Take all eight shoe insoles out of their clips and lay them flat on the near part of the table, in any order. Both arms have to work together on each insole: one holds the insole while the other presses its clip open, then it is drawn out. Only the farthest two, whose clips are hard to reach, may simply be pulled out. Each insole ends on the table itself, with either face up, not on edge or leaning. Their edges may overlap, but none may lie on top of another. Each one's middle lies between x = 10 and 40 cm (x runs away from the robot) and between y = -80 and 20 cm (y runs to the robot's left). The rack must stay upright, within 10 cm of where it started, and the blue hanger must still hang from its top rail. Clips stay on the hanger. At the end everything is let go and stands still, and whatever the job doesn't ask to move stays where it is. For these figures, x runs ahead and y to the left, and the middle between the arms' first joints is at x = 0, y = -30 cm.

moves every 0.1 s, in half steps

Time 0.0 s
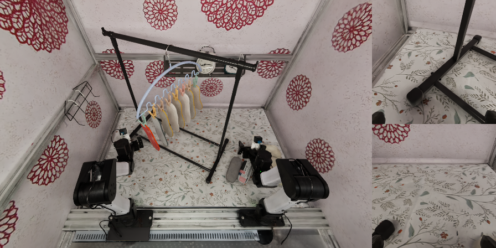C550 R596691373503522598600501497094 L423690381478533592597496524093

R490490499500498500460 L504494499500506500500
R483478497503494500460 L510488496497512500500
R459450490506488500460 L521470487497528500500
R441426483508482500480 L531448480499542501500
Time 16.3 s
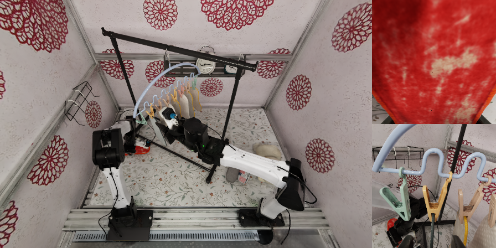C550 R479620355425507566564486575037 L419716374480598498507499400064

R499504501
R499504501
R499504501 L500498503501498501514
R499504501 L500498503501500501511
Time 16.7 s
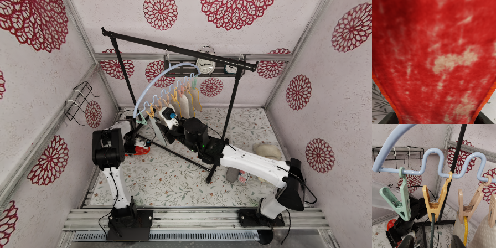C550 R479620355425507566564486575037 L419716374480598498507499400072

R499504501 L500498503501498501506
R499504501
R499504501
R499504501
R499504501
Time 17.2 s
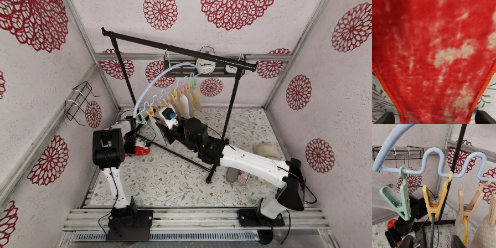C550 R479621355425508566564486575037 L419716374479598498507499400075

hold
hold
hold
hold
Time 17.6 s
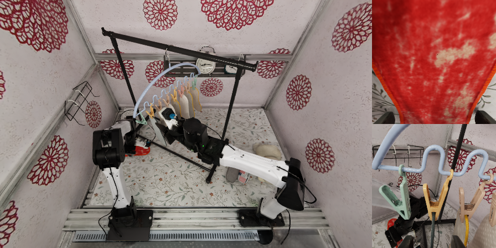C550 R479621355425508566564485575037 L419716374479598498508499400075

hold
L500482503500500494500
L500464503501502490500
L507436507513492479500
L520416509521486468500
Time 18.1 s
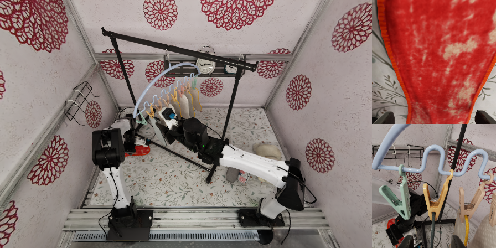C550 R479621355425508566564485575037 L420713375483599499509500400075

L527414513534474463500
L534414526547466462500
L542428531552460462500
L547444530552458459500
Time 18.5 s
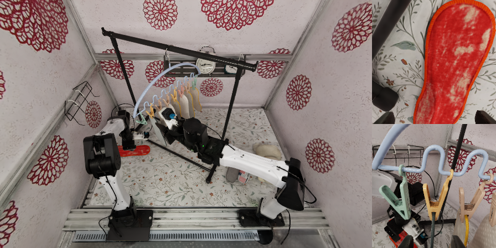C550 R479621355425508566564485575037 L423703377495599513522514404075

L547446535552458456519
L544436541557458455519
L544424544559460452511
L544416541561462448500
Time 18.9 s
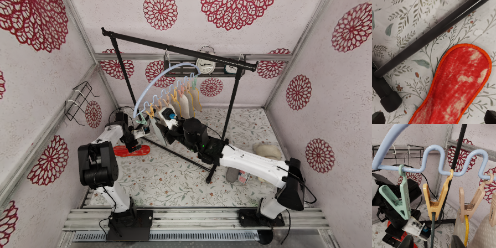C550 R479621355425508566564485575037 L431697378510593535548527416093

L545408540561468445500
L547402535561470442500
L549396527558476439500
L551390517558480436500
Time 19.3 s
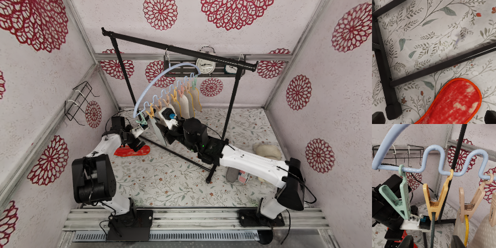C550 R479621355425508566564485575037 L438689380524578557568528432093

L552382507557486435500
L555378499558490434500
L559376483555498434500
L561374470554504432500
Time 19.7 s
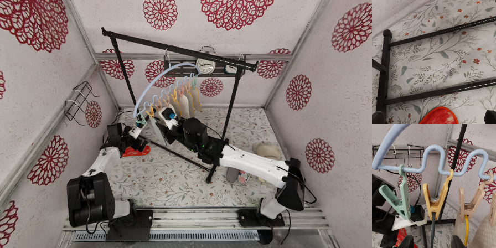C550 R479621355425508566564485575037 L447677376540556573580518443093

L562372452551512432500
L565374438551518432500
L565386427547526439500
L562396418543530446500
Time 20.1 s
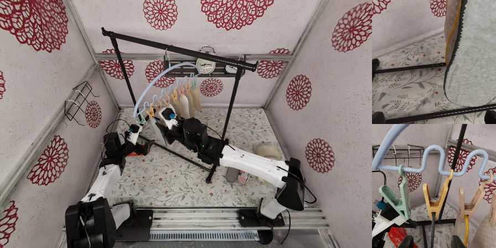C550 R479621355425508566564485575037 L456666366557527578581501441093

L548412432535528459500
L535426445531524472500
L521444468524516484500
L511458480520510494500
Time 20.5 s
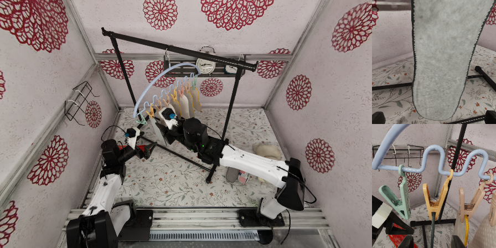C550 R479621355425508566564485575037 L461659359567512573574493434093

L504468487518506499500
L501474490517504500500
L501474490517502503500
L499478490517502503500
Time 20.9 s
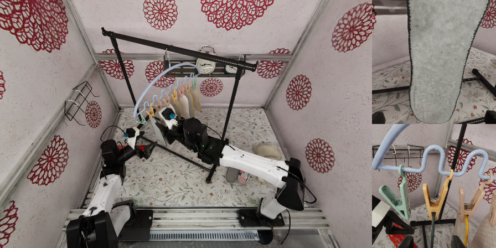C550 R479621355425508566564485575037 L462657359568509573573493432093

L499482493514502503500
L499486496510500501500
L501492499
hold
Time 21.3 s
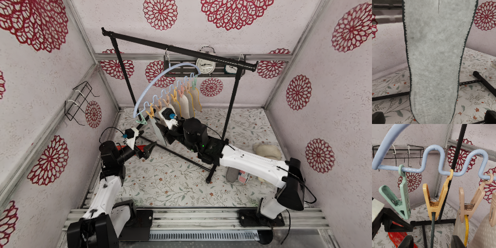C550 R479621355425508566564485575037 L462655358568506573573498432093

hold
hold
L500504500
L500504500
L499504501
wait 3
R492500508 L504502504
R482500518500502500500 L508502508501500499500
R470502530 L517502520504496496500
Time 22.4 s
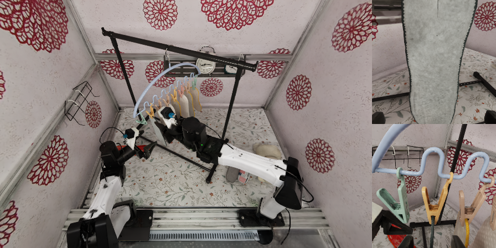C550 R477621357425508566565486575037 L463655358568505573573498432093

R466504534500502500500 L527504530507496493500
R475506528 L534502540510494493500
R483504517 L534492548514492492500
R493502507 L527482547517490492500
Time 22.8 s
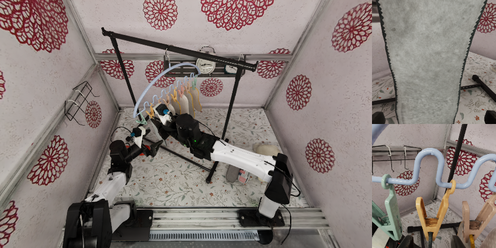C550 R473622361426508567565486574037 L469659362569504572572495431093

R496498501 L521478544517490494500
L511474534517490494500
R497504500 L507472527516494496500
R497506500 L501472518514496497500
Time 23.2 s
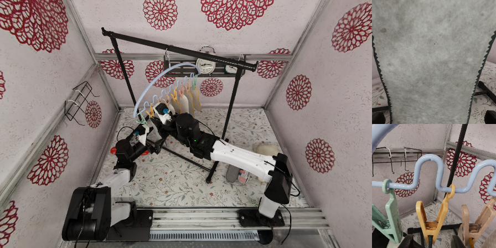C550 R473621361426507567565486574037 L472659367567500575574495433093

R499506501 L499474513510496499500
R499506501 L500474511508498500495
R500504500 L500476508508498500495
L501478507508500500494
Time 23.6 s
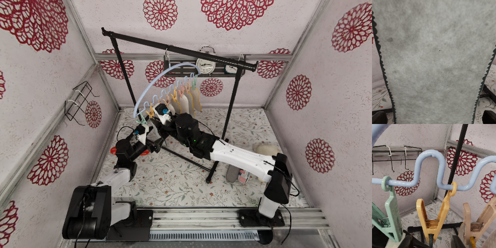C550 R473622361426508567565486574037 L472658368566498575575496434089

L501482507506500500494
L501490504503500500494
L501496504503500500494
L501502501500500500494
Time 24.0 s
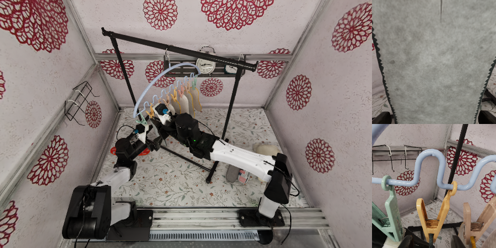C550 R473622361426508567565486574037 L472655369566496575575498434080

L500504500500500500494
L499502499500500500494
L499502499500500500494
L499502499499500501494
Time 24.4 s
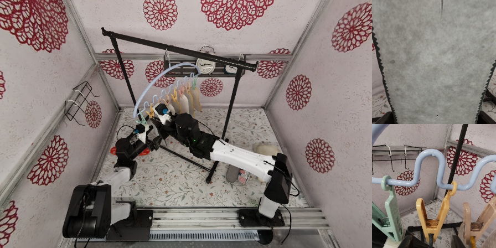C550 R473622361426508567565486574037 L472655369566495575575498434072

L500504500497500500494
L500504500497500500494
L500504500497500500494
L500504500499500501494
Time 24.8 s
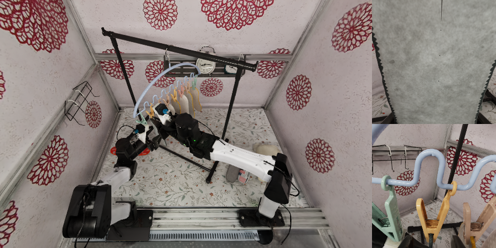C550 R473622361426508567565486574037 L472655369566495575575498434064

L499504499499500501494
L500502500499500501494
L500502500500500500495
L501500499500500500495
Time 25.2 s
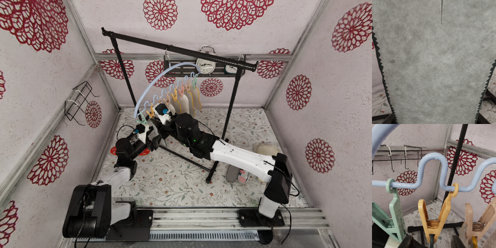C550 R473622361426508567565486574037 L472656369566496575575498434063

L499498499500500500507
hold
hold
hold
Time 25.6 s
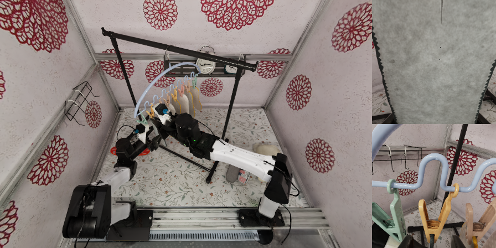C550 R473622361426508567565486574037 L472656369566497575575497434063

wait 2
R494504506499502501500
R489508514
R479508521
R470506530501504501500
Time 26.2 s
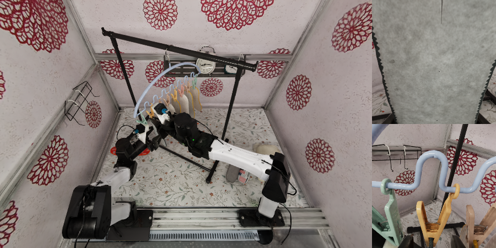C550 R471622363426508567565486574037 L472656369566496575575497434063

R470498527501502504500
R473492524503502506500
R482482516504502507500
R487474510504502507500
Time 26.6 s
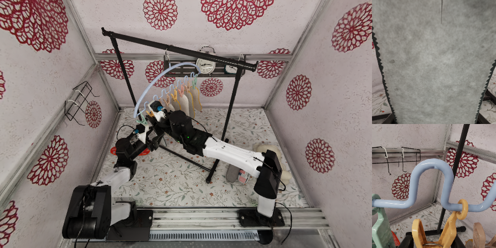C550 R467622366426507567566486574037 L472656369566496575575497434063

R493474504504502507500
R494478503503500506500
R496490501
R494496503
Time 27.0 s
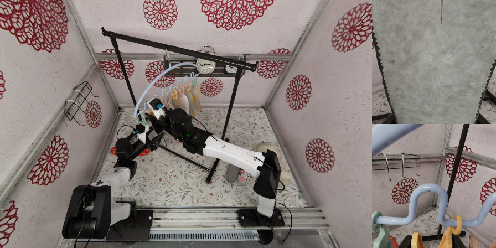C550 R467619366426504567566486574037 L472656369566496575575497434063

R496500504
R496498504
R496496504501502501492
R497494503501502501492
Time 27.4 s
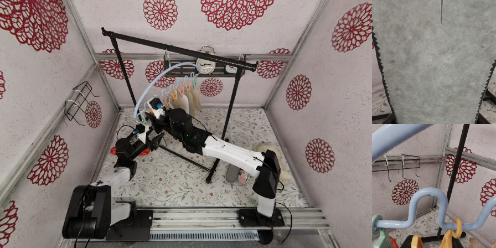C550 R467618366426503567566486574032 L472656369566496575575497434063

R499492504500502500485
R500490503500500500485
R500494503500500500485
R500504503499500499488
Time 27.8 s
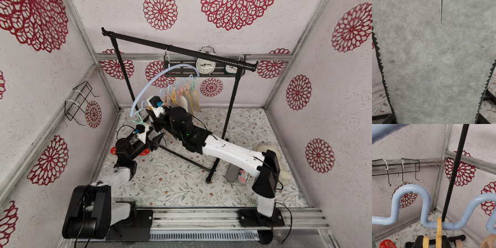C550 R467615367426502567567487573015 L472656369566496575575497434063

R500508503497502497489
R499510501497502497490
R499508501497500497494
R499510501499500499494
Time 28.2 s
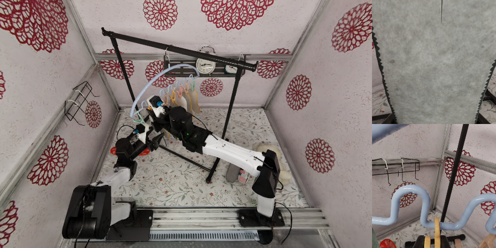C550 R467616367426502567567487573015 L472656369566496575575497434063

R497508500499500499494
R499508501
R499508501
R500504500
